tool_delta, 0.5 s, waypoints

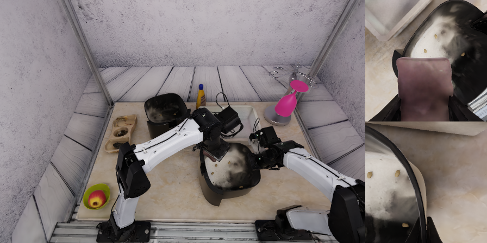R 284 785 424, -14 94 31, 98 9 16, 4. L 101 661 417, 17 96 24, 75 3 -66, 53. Camera 880, -2 76 65, 100 3 0

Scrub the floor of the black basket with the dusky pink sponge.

R500500500500501500496 L475421497499500500460
